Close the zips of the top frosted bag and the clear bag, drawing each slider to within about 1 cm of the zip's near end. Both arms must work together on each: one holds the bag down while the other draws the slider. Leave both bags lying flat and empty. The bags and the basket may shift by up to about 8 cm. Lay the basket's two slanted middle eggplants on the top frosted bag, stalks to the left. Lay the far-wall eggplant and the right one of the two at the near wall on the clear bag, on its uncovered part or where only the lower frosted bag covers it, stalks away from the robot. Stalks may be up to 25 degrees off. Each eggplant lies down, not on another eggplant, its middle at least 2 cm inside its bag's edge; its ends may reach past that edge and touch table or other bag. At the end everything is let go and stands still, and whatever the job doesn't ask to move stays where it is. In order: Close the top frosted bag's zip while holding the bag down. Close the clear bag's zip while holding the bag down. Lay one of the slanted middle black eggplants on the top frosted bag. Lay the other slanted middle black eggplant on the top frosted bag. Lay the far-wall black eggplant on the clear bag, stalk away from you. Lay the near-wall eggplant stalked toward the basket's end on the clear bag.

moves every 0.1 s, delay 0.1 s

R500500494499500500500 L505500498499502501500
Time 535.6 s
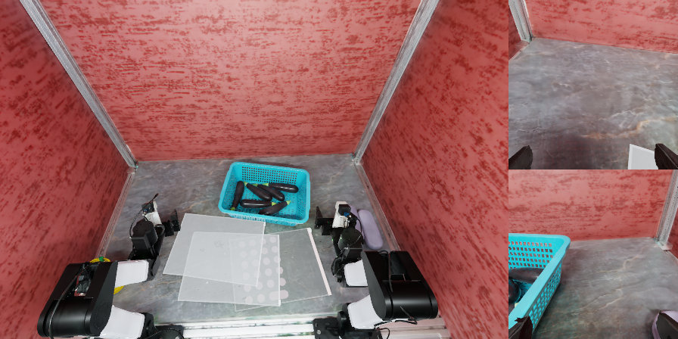C550 R568688362499514599600501501092 L408696361485533593598494518091

R500500488498500500500 L510500496498504501500
R499499472494501500489 L524500491496510502500
R499497460492502501489 L536498487495515504500
R492501444486503501481 L553497480492522506500
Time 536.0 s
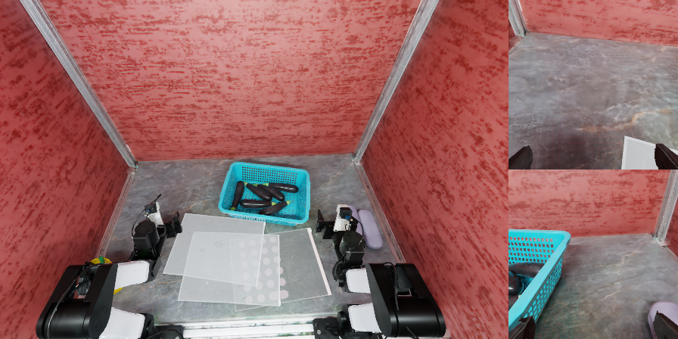C550 R568685355500514599600501500081 L413697359490536593599495512091

R485514435478504502486 L566500475489528508500
R471535437468505502480 L575505470485533510500
R463556439459508502487 L577509468482535511500
R448562450455510500484 L574511470481536512495
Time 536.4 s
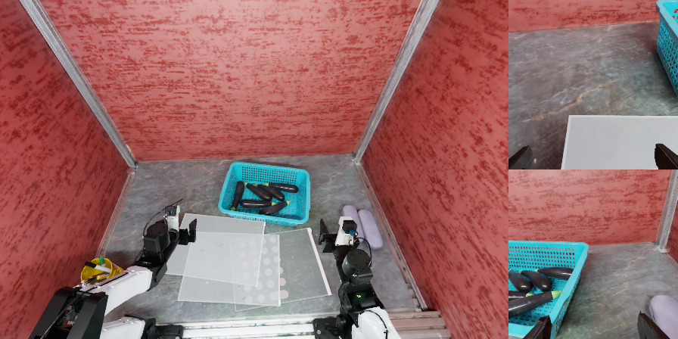C550 R556681339493522597600506506056 L436697352516547587598502481091

R446547460462514496490 L571510472482537512495
R455533481472521493488 L564514473482538511491
R463523500483525495492 L560518474482538511493
R454510510490523501489 L549520477483536510491
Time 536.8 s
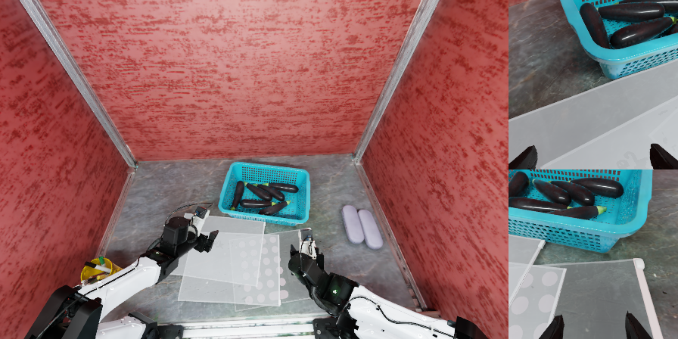C550 R532699328500561579600494505040 L457700346539564566584505446081

R441502513494518506493 L542517479485533509494
R442500512495513506492 L530511484489526506495
R450503509494510504495 L522506487492520504500
R470503504495508502500 L514501490495514502500
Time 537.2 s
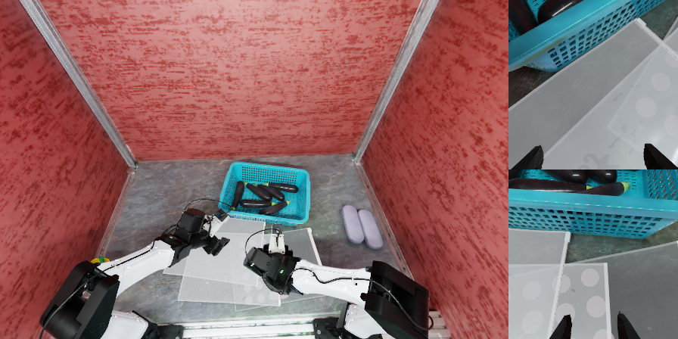C550 R511701332506567574600499493030 L467705343548575545567501426074

R480503501495506500500 L509498493497509500500
R493501498497504499500 L508495496499506499500
R499500498498503498500 L507495498500504498500
R502499498 L507494500500504498500
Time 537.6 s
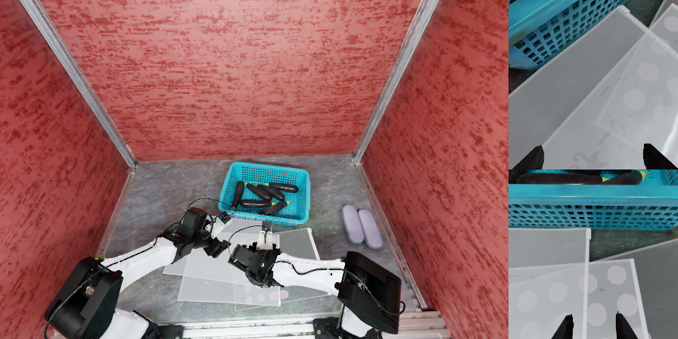C550 R506702332508570571599500489030 L468706341549577541563500423073

R501498499 L507494500500503498500
R500498499 L506494501501503498500
R500497500 L504496500
R500498500 L502498500
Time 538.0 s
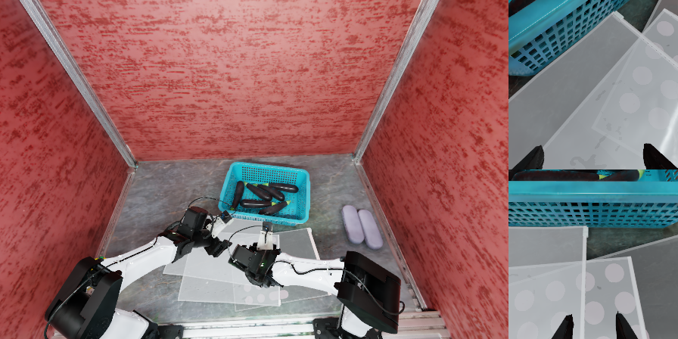C550 R506702332509571570599499488030 L469705341552576539561499421073

hold
hold
hold
hold
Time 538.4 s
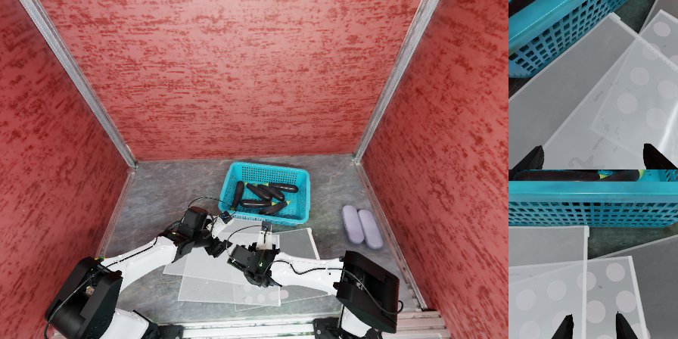C550 R506702332509571570599499488030 L469705341552576539561499421073

R500498501
R500498501
R500500505502500500500 L497505502
R500502508504500500500 L493511504
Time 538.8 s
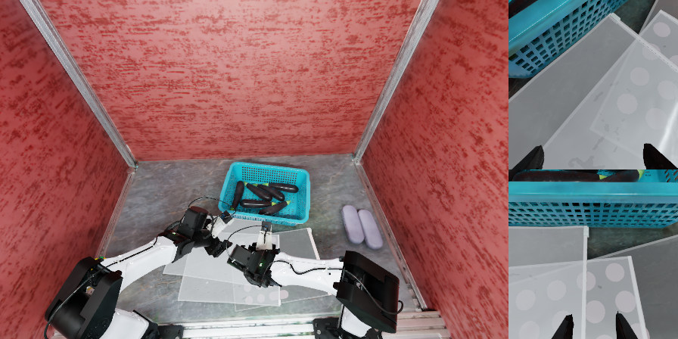C550 R506702332509570570599499488030 L470705341552576539561499421073

R501506519508501498500 L490522505
R501510528511501498500 L486532505
R503515540516501496500 L487538502
R506517549520502496500 L490537500
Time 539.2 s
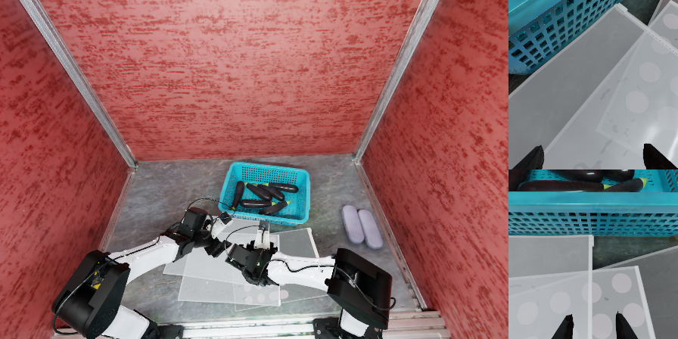C550 R505705338511564576599498487030 L467713342552577538561499420073

R505515549521501496500 L493527493
R502510546520501498500 L492519489
R499501535517500500500 L488516475
R499496527514500501500 L486515464497498501500
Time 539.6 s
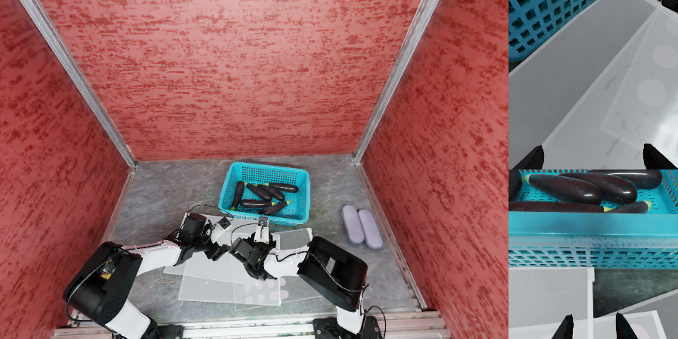C550 R505712351515550585599496485030 L467717342555572542559502420073

R500495516509499501500 L484515459494498503500
R503496509506500501500 L485515462494498504500
R505503505503500500500 L487515474494497504500
R507509503 L487515482494497504500
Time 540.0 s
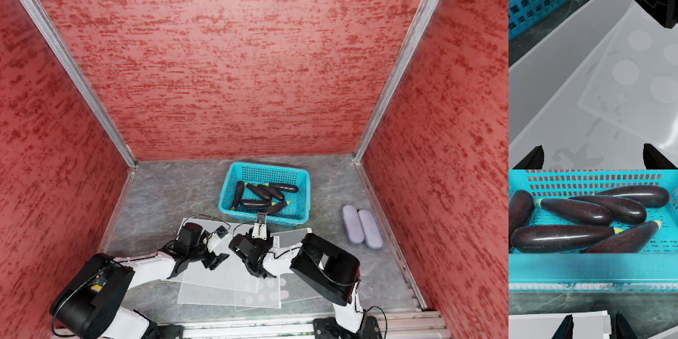C550 R503710354513544589599500486030 L466717333556572542558501419073

R508515501 L488515487494496505500
R509518501 L488515488494496505500
R508517501 L488515488494496505500
R507515501 L488515488494497504500
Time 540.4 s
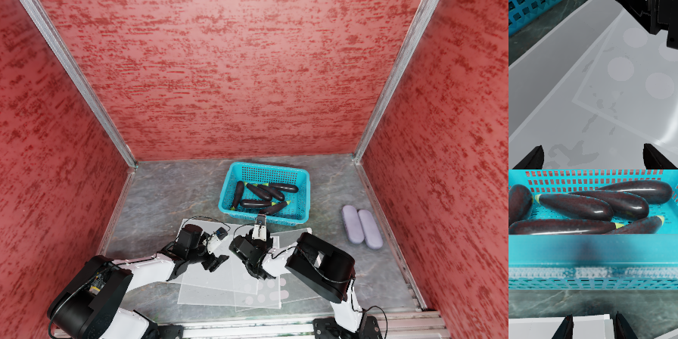C550 R503714354513544589599499486030 L466717333556572542559501419073

R507510502 L488514488494497504500
R507506501 L489514488494498504500
R508504501 L491513490495498504500
R508503501 L492512491495498504500
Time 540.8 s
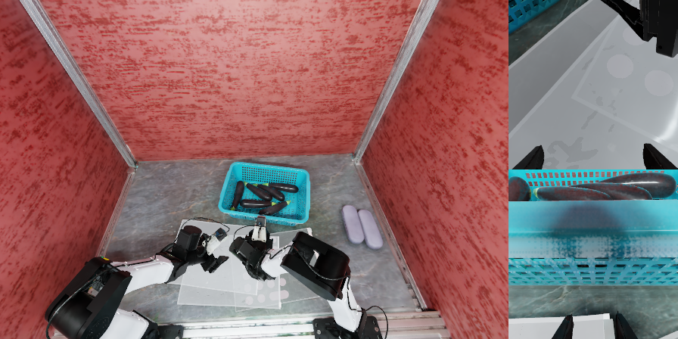C550 R503715354513544589599499486030 L466717332556571543560501420073

R508504501 L493512492495499504500
R508504501 L493511493495499504500
R507503501 L493511492495499504500
R505503500 L493511493495499504500
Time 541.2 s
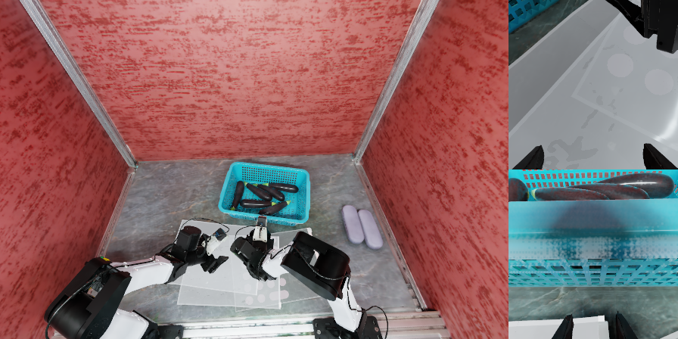C550 R504716355514543589599500485030 L465717332555571543560501420073

R503503500 L494511493495499504500
R502503499 L493511493495499504500
R501502499 L494511493495499503500
R501502499 L493511493495499504500
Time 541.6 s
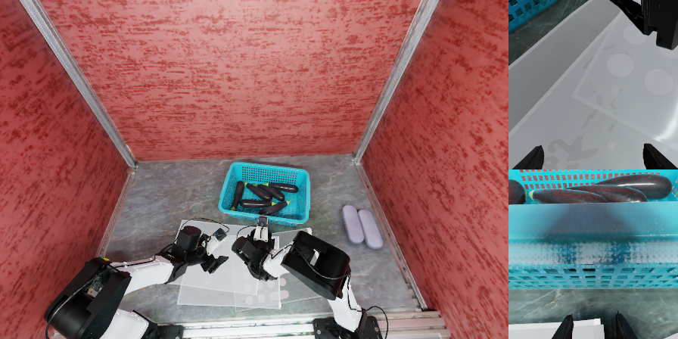C550 R505716355514543589599499485030 L465717332555571543560501420073

R501502499 L494511492495499504500
R501502499 L494511492495499504500
R501502499 L494511493495499503500
R501502499 L493511493495499504500
R501502499 L493511493495499504500
R501502499 L494511492495499503500
R501502499 L494511493495499504500
R500498497 L494511492495499504500
R500494496 L494511492495499504500
R500497495 L493511493495499503500
R499499494 L493511493495499504500
R499499494500500500495 L494511493495499504500
R499499495500500500495 L495511492495500503500
R500499496500500500492 L494511493495499503500
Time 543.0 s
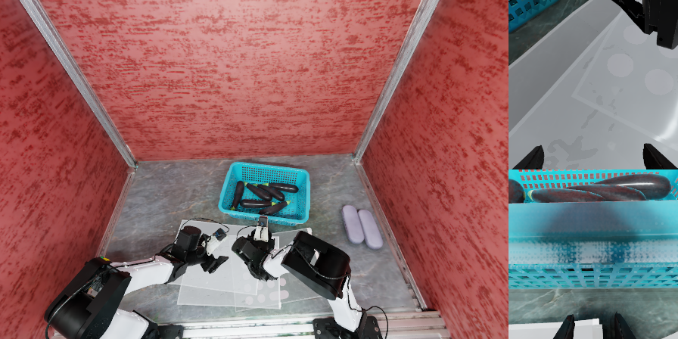C550 R505716355514543589599499485026 L465717332555571543560501420073

R500499496500500500492 L494511493495499504500
R499499496500500500492 L494511492495499504500
R499499495499500500492 L494511492495499504500
R499499496500500500492 L493511493495499503500
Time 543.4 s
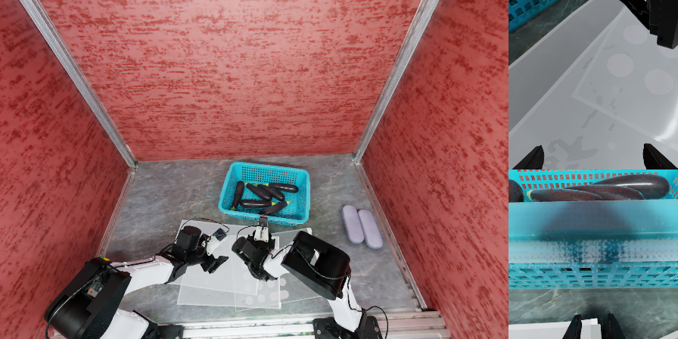C550 R505716354515543589599499484015 L465717332555571543560501420073

R499499497499499500494 L493511493495499503500
R499499498499499500495 L494511493495499504500
R499498499499499500495 L495511492496500504500
R499499499500499500495 L494511492495499503500
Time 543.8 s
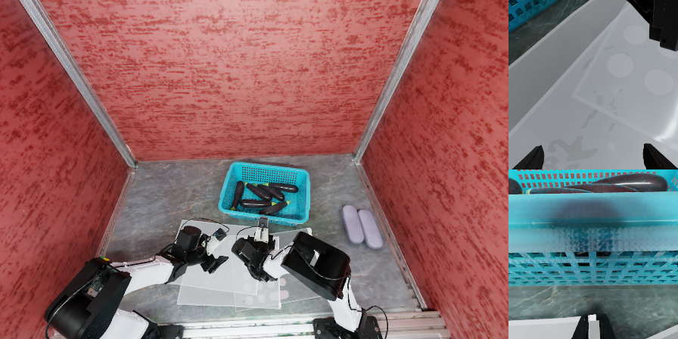C550 R506716354515543589599498484007 L465717332555571543560501420073

R499499500500499501495 L493511493495499504500
R498499501500500501495 L493511493495499504500
R497498496499500501506 L494511492495499504500
R496498491498500501500 L494511492495499503500
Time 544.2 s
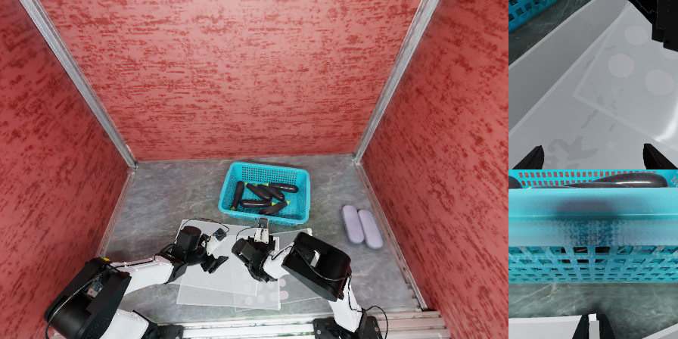C550 R506716353515543589599498485006 L465717332555572543560501420073

R494498477494500502500 L494511493495499503500
R491498465491499503500 L494511493496499503500
R487499454488499503500 L494511493496499504500
R482500447486497504500 L494511494496499504500
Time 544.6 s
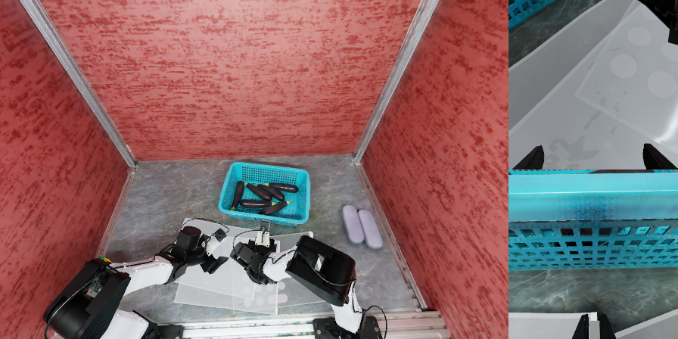C550 R507715346518547586598497481007 L466717331556571542559500420073

R478502443484496505500 L493511496496499504500
R479502442483497506500 L493511497497499504500
R481502443482499507506 L494511497497499504500
R482501443481499507500 L494511496497499504500
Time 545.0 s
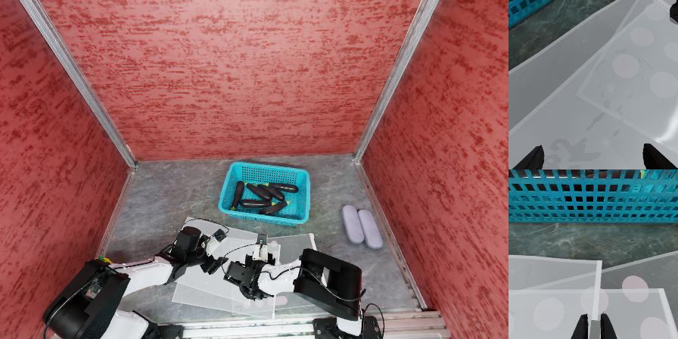C550 R503715329514558580599496485008 L465717331556572542559500420073

R484500443481500506500 L494511496497499504500
R486499442481501506500 L494511496497499504500
R489499444482502505500 L494511497497499504500
R491498446483502504500 L494511497497499504500
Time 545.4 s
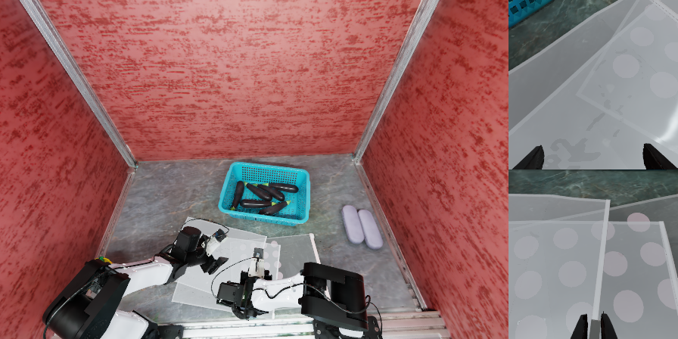C550 R499716313509571570599499488008 L466717331556572541559500420073

R495498455485502502500 L494511497497499504500
R498498463487502501500 L494511497497499504500
R501499472490502500500 L494511497497499504500
R502499477491501499500 L494511497497499504500
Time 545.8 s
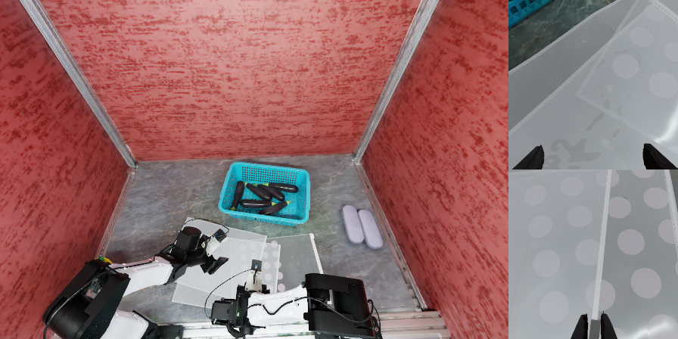C550 R496716302507578562599502487008 L466717331556572541559500420073

R504499484493501498500 L494511497497499504500
R504498489495501497500 L494511497497499504500
R504498493496501497500 L493511497497499504500
R503498494497500497500 L493511497497499504500
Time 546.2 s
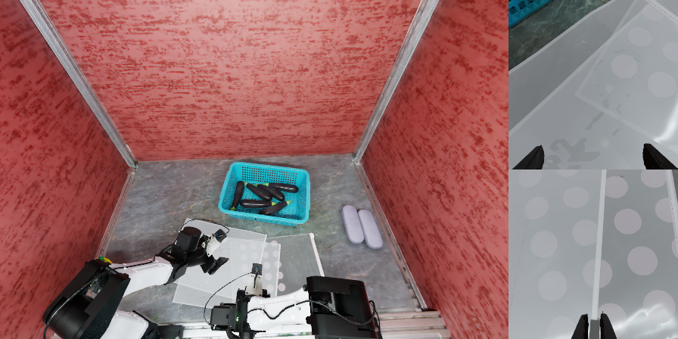C550 R497716299507580559599501486007 L466717331556572541559500419073

R502497495498500497500 L493511497497499504500
R502497496498500498500 L493511497497499504500
R501498497 L493511497497499504500
R500498499 L493511497497498504500
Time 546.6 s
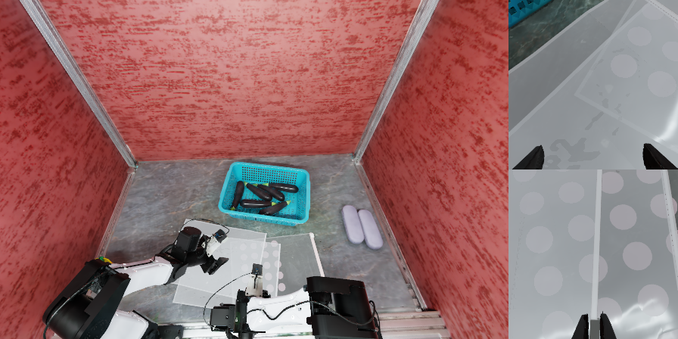C550 R498716298509581557599499486007 L466717331556572541559500419073

R499498500 L493511497497498504500
R498498500 L493511497496498504500
R498499501 L493511497496498504500
R497499501 L493511497496498504500
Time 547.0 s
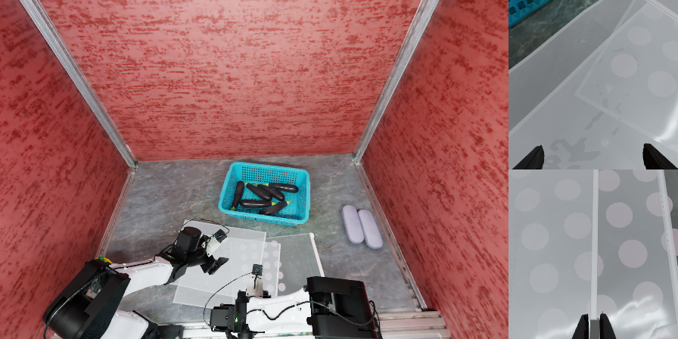C550 R498716297510582557599498486007 L466717331556572541559500419073

R497499502 L493511497496498504500
R497499502 L493511497496498504500
R497499501 L493511497497498504500
R497499501 L493511497497498504500
R496499498 L493511497496498504500
R495499494 L493511497496498504500
R496499494 L493511497496498504500
R496500496 L493511497496498504500
R497501498 L493511497497498504500
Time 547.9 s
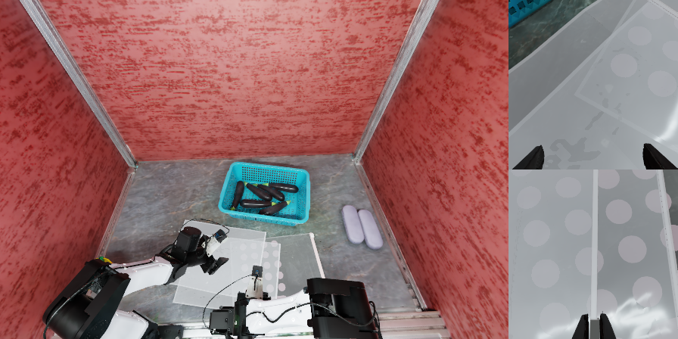C550 R498715296509581557599499486007 L466717331556572541559500419073

R497501498 L493511497496498504500
R497501498 L493511497496498504500
R497501498 L493511497497498504500
R497501498 L493511497497498504500
R497501498 L493511497496498504500
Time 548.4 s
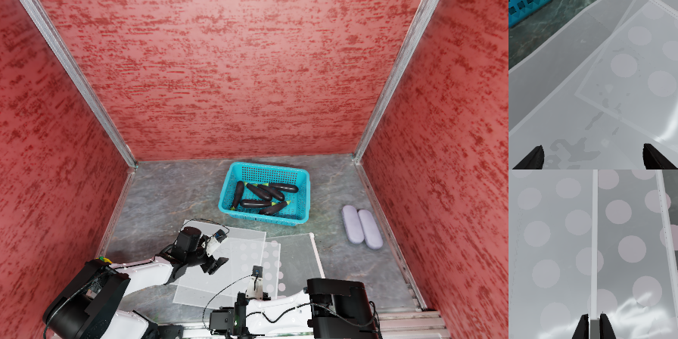C550 R498715296509581558599499485007 L466717331556572541559500419073

R497502498 L493511497496498504500
R498502498 L493511497496498504500
R498502499 L493511497496498504500
R498502499 L493511497496498504500
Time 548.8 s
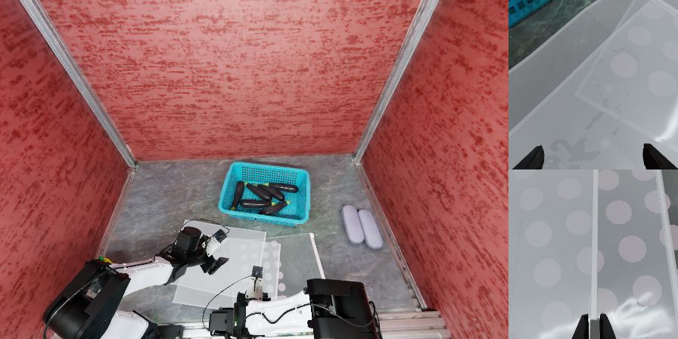C550 R498715296509581558599499485007 L466717331556572541559500419073

R498502499 L493511497497498504500
R499501500500500500520 L493511497497498504500
R500500500500500500520 L493511497496498504500
R501494502500500500513 L494505497497498504500
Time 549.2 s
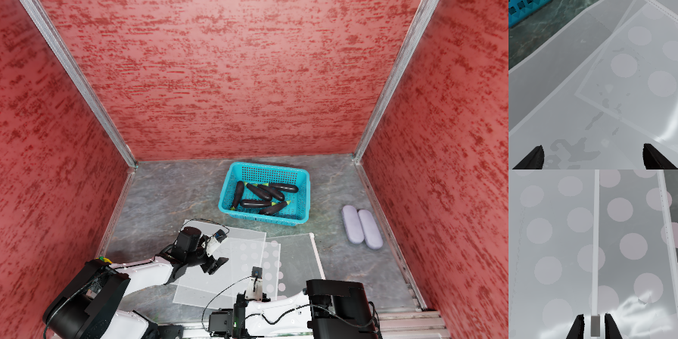C550 R497715294508581557599499487025 L466717331556572541559500419073

R503488505 L494498497497498503500
R506473507 L495479498497499503500
R509459509 L498460499498500501500
R521456516504500500500 L504439503
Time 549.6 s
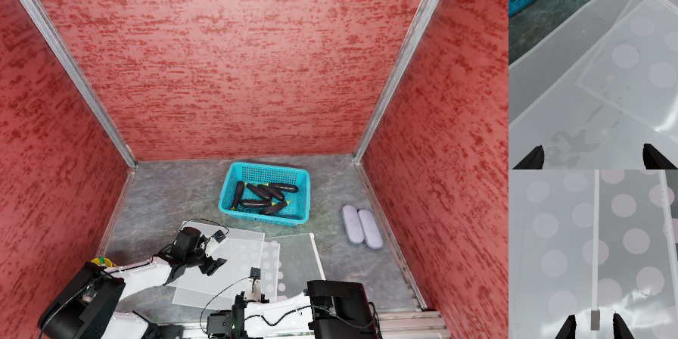C550 R496711294508582557599499487026 L462716327550578537561498421073

R531459522505498499500 L511419512506502494500
R552476534507497497500 L524417519511503491500
R567491544509496494500 L531428518512503489500
R575500550511494495505 L548452513511504489500
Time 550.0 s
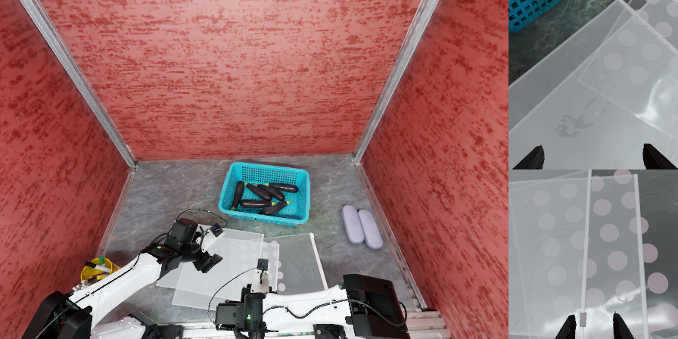C550 R508703300506582558599500490026 L463701327549580535561497421073

R568499552513491498505 L565464512512504488500
R563498553514489500505 L585467516514504485492
R559497553515488500500 L598464523517503482492
R557497553515487499500 L608457528520501478492
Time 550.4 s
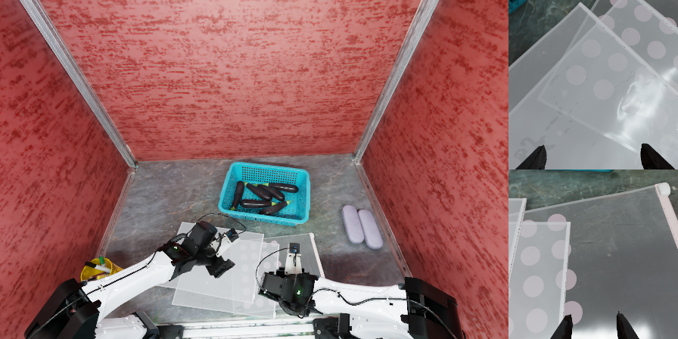C550 R535705317504577564600500493032 L482707322548583528555497416065

R554498550514485498500 L613452529520501475500
R544498545512483498500 L615450528519501473494
R534497540512482498500 L616450525518501472500
R517495531511482498500 L608450523516501473495
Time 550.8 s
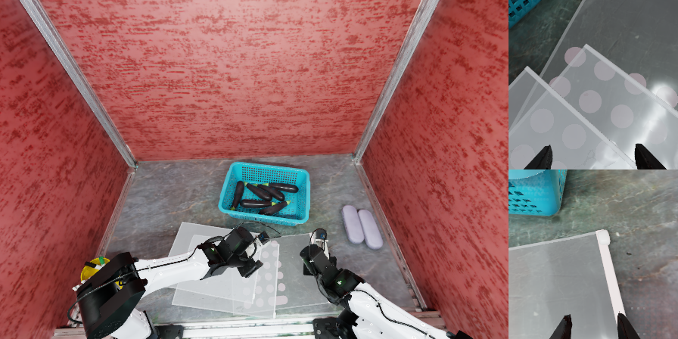C550 R553707328503573568600500496032 L506709324553579532552500415059

R507492524511484499500 L599450519515501474500
R498491517509487500500 L580449518513501475500
R497492512508491501500 L565449517512501476500
R499494509507496501500 L548450516510501478500
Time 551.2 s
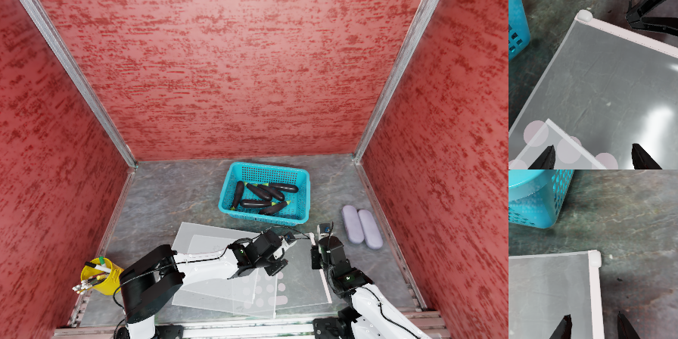C550 R554707332494571570600499509032 L524709325557574535551501414056

R501494507506498501500 L540450515510501480500
R503495506506500501500 L536450513509502480500
R504496506506501501500 L536451513509502480500
R503496505505502501500 L536451512509502480500
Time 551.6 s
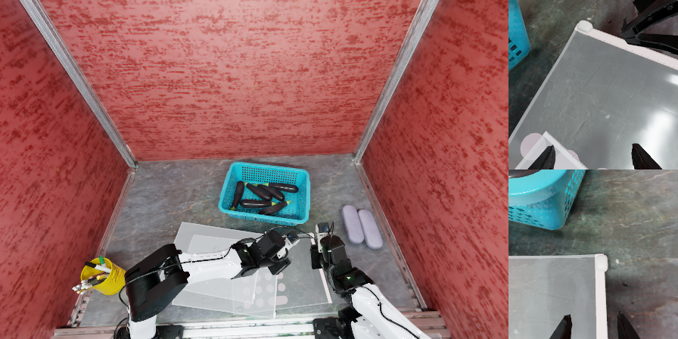C550 R553707333492570571599499512032 L525709326557574536552502415056

R502495505504501501500 L536451512509503481500
R501494504504501501500 L533455510509502482500
R501496502 L525464508507502485500
L517476505505502489500
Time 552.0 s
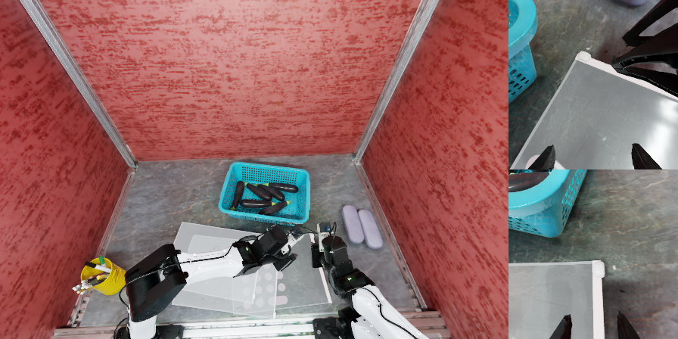C550 R554705335492566574599500511032 L531701329564565540552501414056

L511483504504501492500
R501502499 L509486503503501493500
R501502499 L506489502502501495500
R501502499 L503493501501501497500
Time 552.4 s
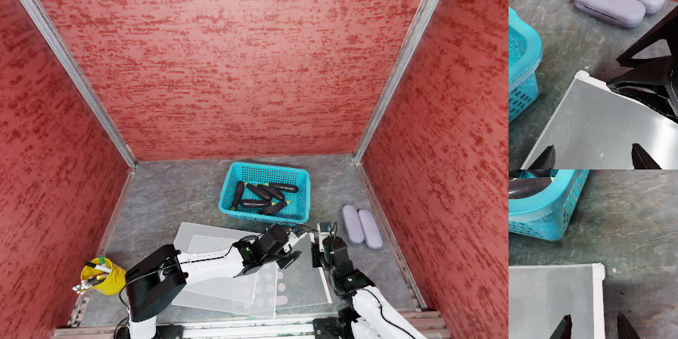C550 R554705335492566574599500511032 L533698330568561541552501414056

R501502499 L501497500
R501502499
R501502499
hold
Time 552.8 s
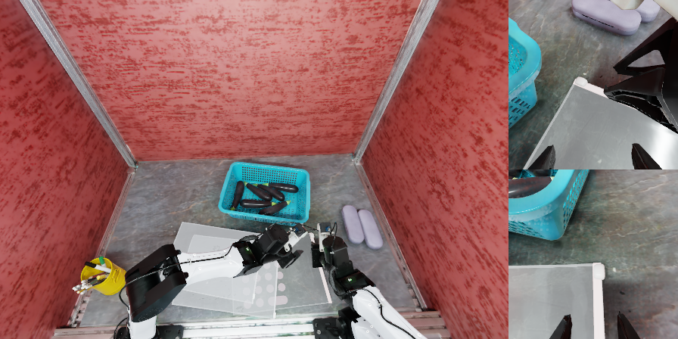C550 R554706334492567574599500511032 L534697330569559541551500414056

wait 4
R500503506 L499505501
R500506512 L499511501
R499510528 L500526503
R497510541 L501542504
R494502544506497501500 L499557504
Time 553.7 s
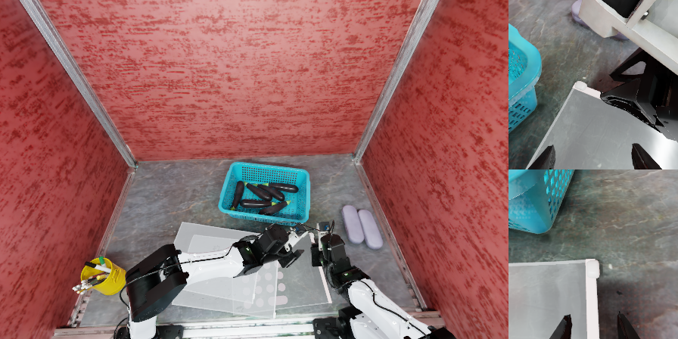C550 R556715337496574567600498508032 L536698330571557542550500414056

R490488545510496503500 L496564504498500503500
R489475539514496503500 L495554503
R491480525510496503500 L496540503
R493487516507497502500 L494528501
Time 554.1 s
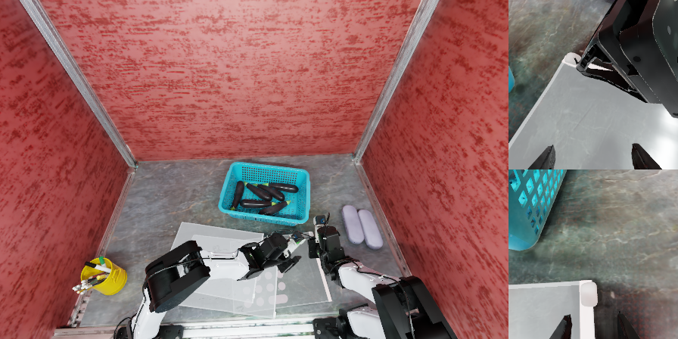C550 R555715345495571570600498509032 L535715330569560540550500413056

R494493513506497502500 L492524499
R494499511504498501500 L491520499
R495503509504498501500 L493518500
R495504507504498501500 L494516501
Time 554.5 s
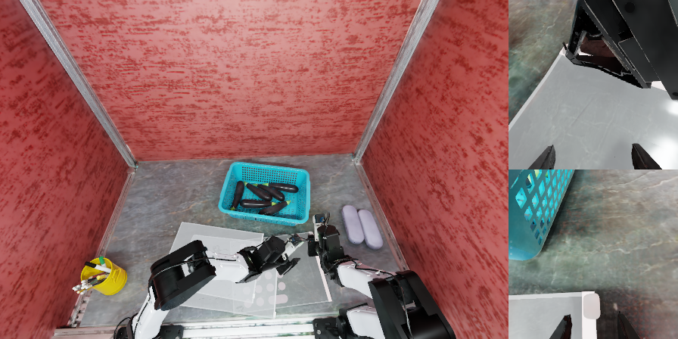C550 R554716347494570572600499510032 L534717330571558541550500413056

R495504506504498501500 L493516500499499503500
R495501506504498501500 L492517500499499503500
R495497506503498501500 L492518500499499504500
R496498503 L492516500499499503500
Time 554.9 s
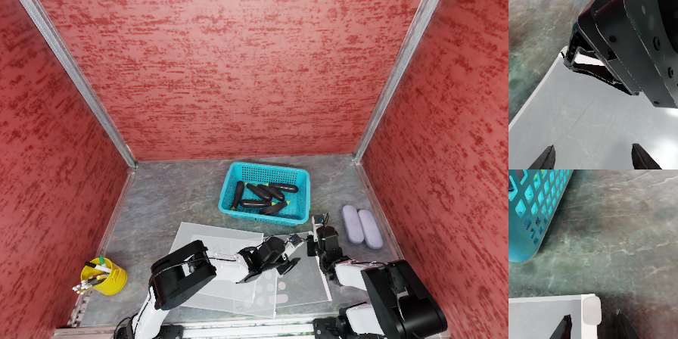C550 R554718347494568573600499510032 L535717330571557541550500413056

R496498502 L493514500498499504500
R496498502 L493514499498499504500
R496498502 L493514499498499504500
R496498502 L493513499498499504500
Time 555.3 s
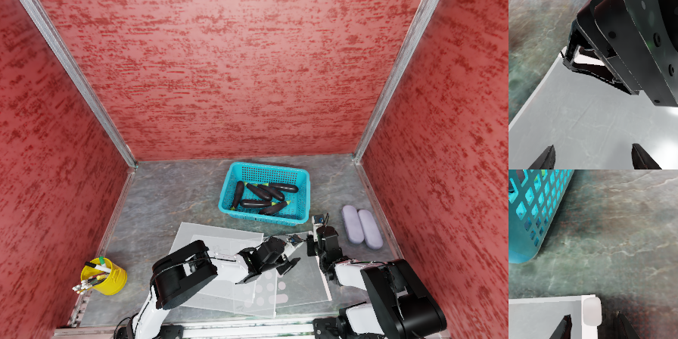C550 R554718348493568573600499510032 L535717331572556542550501413056

R497498502 L493513498497499505500
R498499501 L493513498497499505500
L493513498497499505500
L493512498497500505500
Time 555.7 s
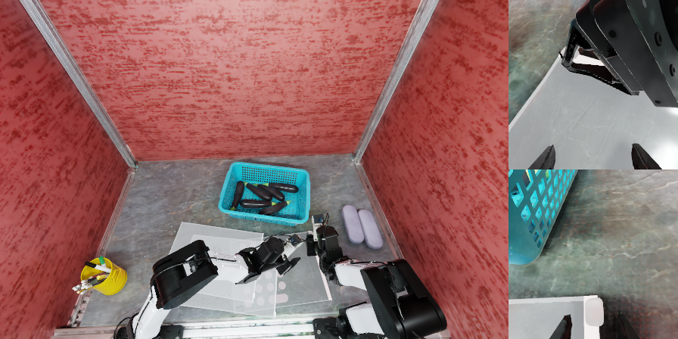C550 R553717348492567573599499511032 L535717331572555542550501413056

L494512498497500504500
L494510498498500504500
L494510498498499504500
L494510498498499504500
L495510498498500503500
L495510498498500503500
L495509498498500503500
L495509498498500503500
L495509498498500503500
L495509498498500503500
L495510498498499503500
L495509498498499503500
R499498503 L495510498498499503500
R499496505 L495509498498500503500
R499498506 L495509498498500503500
R499500506 L495509498498500503500
R499502504500500500495 L495509498498499503500
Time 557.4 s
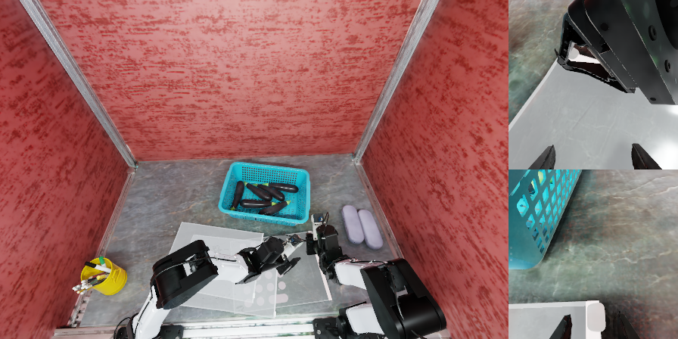C550 R553718349492568573599499511032 L535717331572555542550501413056

R499500503500500500495 L495509498498499503500
R499498503501500500492 L495510498498500503500
R500498503501500500492 L495509498498500503500
R500498503501500500492 L495509498498500503500
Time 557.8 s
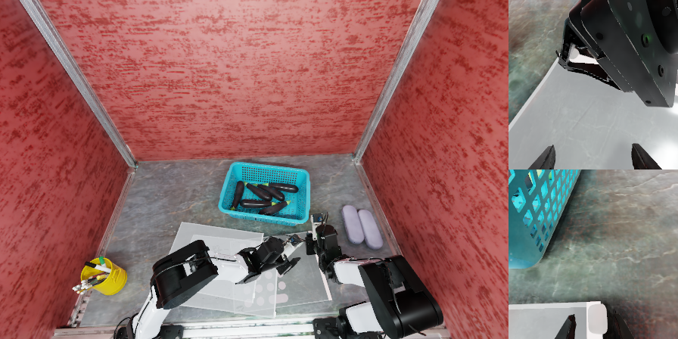C550 R553718349492568573599500511023 L535717331572555542550501413056

R500498502500500500492 L495510498498499503500
R500498502500500500492 L495509498498499503500
R500498502500500500492 L495509498498500503500
R498499501500500501494 L495509498498500503500
